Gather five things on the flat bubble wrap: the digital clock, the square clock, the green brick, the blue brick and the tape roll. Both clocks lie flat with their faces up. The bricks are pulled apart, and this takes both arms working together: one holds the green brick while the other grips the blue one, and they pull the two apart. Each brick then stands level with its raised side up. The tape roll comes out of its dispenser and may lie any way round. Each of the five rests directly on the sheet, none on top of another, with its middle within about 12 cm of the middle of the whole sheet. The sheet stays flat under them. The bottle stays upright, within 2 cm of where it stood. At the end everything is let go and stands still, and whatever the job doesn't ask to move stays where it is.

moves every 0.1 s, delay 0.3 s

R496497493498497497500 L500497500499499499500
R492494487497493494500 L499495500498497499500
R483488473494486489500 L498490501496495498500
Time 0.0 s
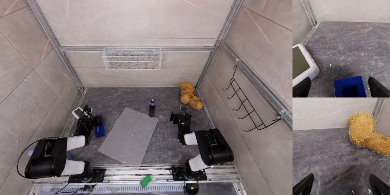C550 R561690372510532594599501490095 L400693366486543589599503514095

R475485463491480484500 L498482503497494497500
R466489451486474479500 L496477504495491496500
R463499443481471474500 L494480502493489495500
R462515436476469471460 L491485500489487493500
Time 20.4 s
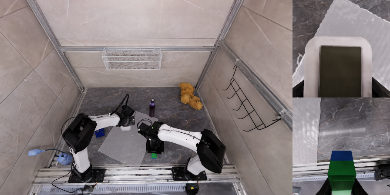C550 R511697300498598480600500491030 L459712363495590543599501511094

L500459498
L502437501
R496500505499504500490 L505436494507509495500
R492500510498508501490 L505448482511518492500
R483500520498515501490 L505475468514528492500
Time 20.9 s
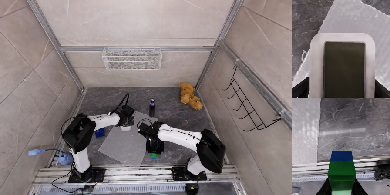C550 R511697300498598480600500491030 L458709362493591540599503511094

R473499529498521502490 L511493465516535491500
R463497540498528504490 L518498470520540489500
R459497545497534505490 L525492476523542486500
R457497547496537505490 L529485480526543484460
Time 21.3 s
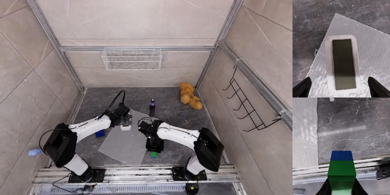C550 R510698303498598478598498482030 L457696356504587550600497497094

R456497547496538505490 L530480481528543482460
R458497543496537505490 L529479481528542482469
R460497541496535504490 L527479480528541482491
R465498536496532504490 L527477482527538483495
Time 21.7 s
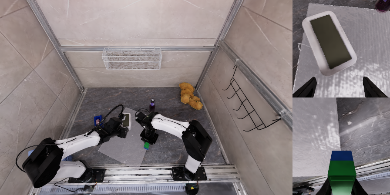C550 R499698317488597478587500451030 L458701342531578554592491461066

R468498533496529504490 L525475482526536484500
R474499527496524503490 L523473485524531485500
R476499524497521503490 L521473487522528486500
R481499519498516502490 L518475490518522489500
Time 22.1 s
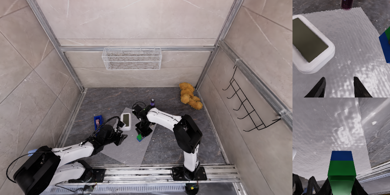C550 R489698329478596481567501425030 L461704333557564551572490432047

R484499515499512502490 L514479493515518491500
R488499510499508502490 L511483495511513493500
R491499508499505502490 L508487497508509494500
R493499506500503502490 L506489498507507496500
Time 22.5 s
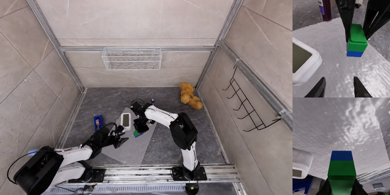C550 R484698334473595483551499414030 L465701329573551545555494417047

R493499506 L505490499506505496500
R493500505 L504491499505505497500
R493500505 L504491499504504497500
R494500504 L503493500503504497500
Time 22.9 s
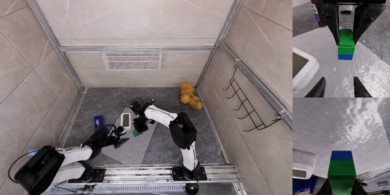C550 R483698335472595484547499412030 L466699329577547543550497414047

R495500503 L503494500503503498500
R498500501 L502496500
L501498500
hold
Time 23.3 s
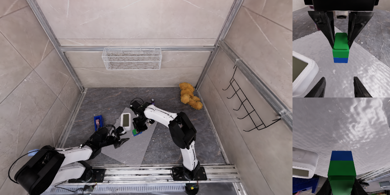C550 R482698337471594485546500411030 L467697328579544542548498412047

hold
hold
hold
L505503504
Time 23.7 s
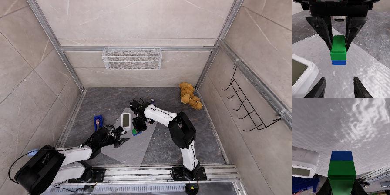C550 R481698337471594485546500411030 L467697328580543541546499411047

L510506508
L518509512
L524506517
L524499520504498498500
L521496520505497498500
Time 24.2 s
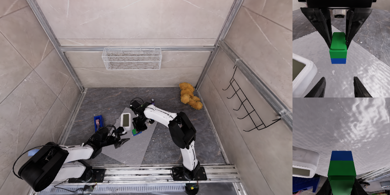C550 R481698337471594485546500411030 L468700328580545540546498411047

L516493517505497497500
L513495514503497498500
L508496510502497498500
L506495508501497498500
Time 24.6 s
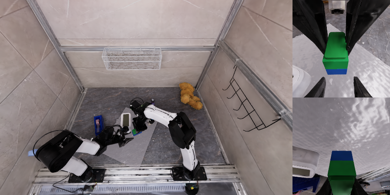C550 R481698337471594485546500411030 L474703332580546539544499410047

L504496506
L504497505
L503498504
L503498504
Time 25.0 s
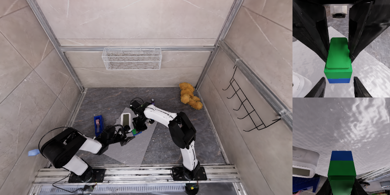C550 R481698337471594485546500411030 L476703334580544540545500411047

L503498503
L502498503
hold
hold
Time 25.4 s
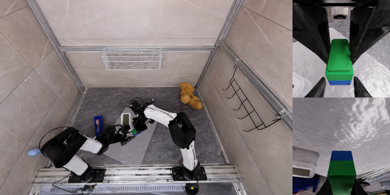C550 R481698337471594485546500411030 L476703334580544541546500411047

hold
hold
L500501499500501501460
L500501499500501501460
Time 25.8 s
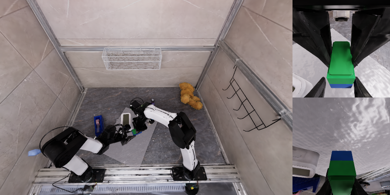C550 R481698337471594485546500411030 L477702335580543542547499412047

L500500500500500501470
L499500501500500501470
L499500500500500501470
R501495499 L499502500
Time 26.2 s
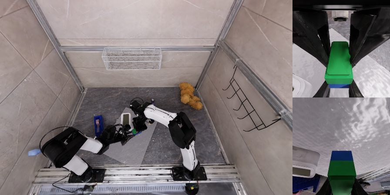C550 R481698337470594485546500411030 L477702335580543542546499411030

R502490499 L498504500
R503485500 L498505500
R503481500 L498507499
R503482499 L498508499
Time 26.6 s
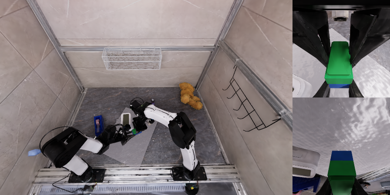C550 R481698337470594485546500411030 L477702335580544541546499411030

R502481499 L497510498
R501480498 L495512497498499502490
R501478498 L495513497498499503490
R501479498 L494515496497499503490
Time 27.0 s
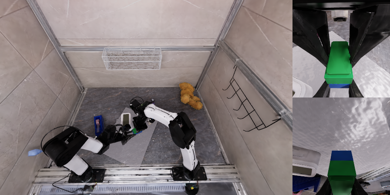C550 R482697338472595485545500411030 L478701335581541542546500411030

R500479498 L493517495496499504490
R500477498 L493518494495499505490
R500476498 L492519493494499505490
R500479498 L493517494495499504490
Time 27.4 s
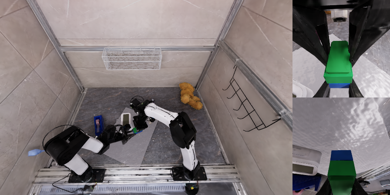C550 R483695338472595485545499411030 L479700336582538542545502411030

R500484498 L497507496
R500486500 L500498499
R499486501 L502494501502501498490
R498486502502499502490 L502493501502501498490
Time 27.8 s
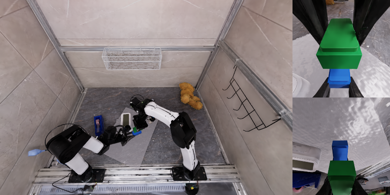C550 R483692337473595483545497411030 L477706334579545541547499412030

R498486502502499502490 L502494501502501498490
R498487502502499502490 L502494501502501498490
R500492501 L502494501
R501495500 L502495500
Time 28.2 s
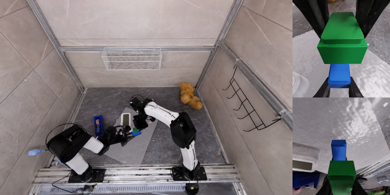C550 R483691337473595483545497411030 L476706334579546541547499412030

L501496500
L501497500
L500497500
L500498500
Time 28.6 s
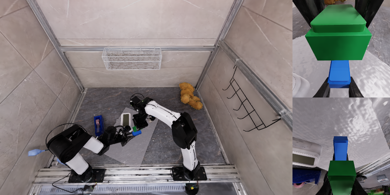C550 R483689337472595484546499411030 L477706334579545541546499411030

hold
hold
hold
hold
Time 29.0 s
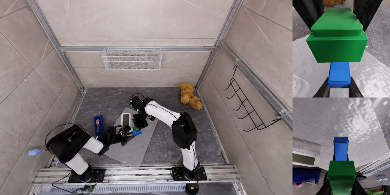C550 R483689337472595484546499411030 L477705334580544541546499411030

R504505494502499498490 L499503500
R508509486503497496490 L498505501500499499490
R516518473505493492490 L497509501501499498490
R521526464507490488490 L496514501501499497490
R518539469507491489490 L497516500
R513548481507494492490 L499512501501500497490
R507552497506497495490 L501506503502500497490
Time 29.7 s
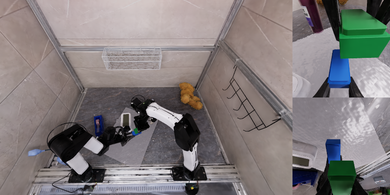C550 R486690332475595484549498413030 L476706334580542542546500411030

R502550504505499498490 L501506503
R498543507505499499490 L501507501
R498543505503499498490 L501508500
R501538503502499497490 L500508500
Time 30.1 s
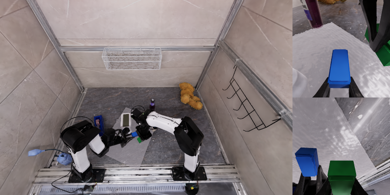C550 R491701324483597485554497416030 L475710334581541542547500412030

R502533501501500497490 L500507500
R504525500501500497490 L500507499
R505521499501500496490 L500507499
R506520498500500495490 L499507499
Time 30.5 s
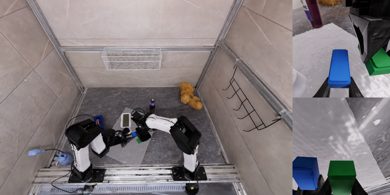C550 R489709326481597488555501416030 L476711334581540543547501411030

R507519497499500495490 L499507499
R508519496499500495490 L499507499
R508519496499500494490 L499506499
R507516496499500495490 L500504499
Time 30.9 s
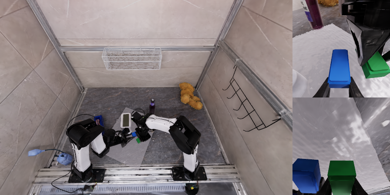C550 R488710326479597490555503416030 L476711335581539543546501411030

R504510498500500497490
R501503499
hold
hold
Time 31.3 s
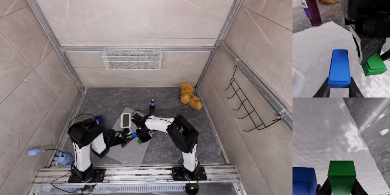C550 R490714326483598488555500416030 L475712334581540543546500411030

hold
hold
R500501499500500500514 L500500501500500500514
R500501499500500500514 L500500500500500500514
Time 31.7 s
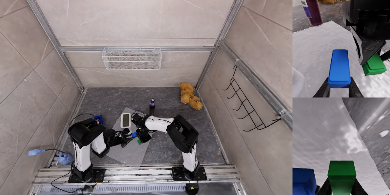C550 R490714326484598489555500416030 L475713334581540543547499412030

R500501499499500500513 L500500500500500500513
hold
hold
hold
R499489500 L500494500
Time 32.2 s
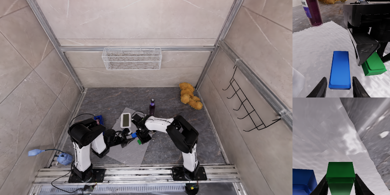C550 R491715325484598489555500417043 L475712334581540543547499412043

R499479500 L500487500
R499458497 L500474500
R498439495 L500464500
R495442468501491501500 L493461500497497502500
R494453442501483501500 L487465500493494504500
R491472427504473500500 L473478503486486507500
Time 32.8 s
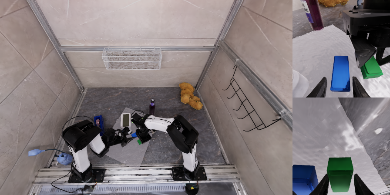C550 R490711325485598488555498417043 L476707335582538543547501412043

R490487430507468499500 L462492506481479510500
R486492442512466500500 L452505506476474512500
R481491450516464502500 L448509506474471512500
R476488454518463504500 L446507506475470512500
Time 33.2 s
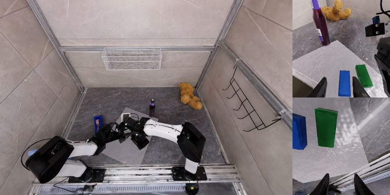C550 R485699309485598488571502430043 L473689337580535549552501415043

R472486456518462506500 L446503506476470511500
R469484458519462507500 L446502505477469511500
R464483459519461508500 L445501504477469510500
R463486458519461508500 L444502503478469510500
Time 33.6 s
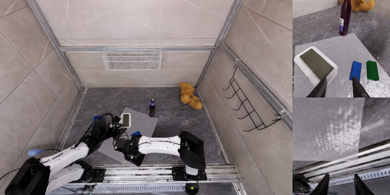C550 R480699288490599494593507463043 L460686340563550560573491432043

R464489457518461506500 L443501502479469510500
R464490457518461506539 L444502501480470510495
R463489456519461506539 L445503500480471510495
R464491456519460506521 L447506500480471509500
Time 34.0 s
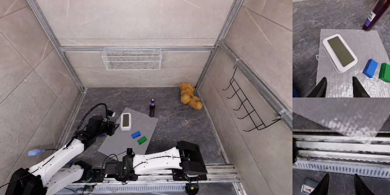C550 R471697270485599504599515506043 L445684344540565564590486458043

R465492455519460506500 L448506498481472509500
R467494456518461506500 L453506497483475508500
R467495457518462506500 L456505497485477508500
R469495461516465506500 L461504496487480508500
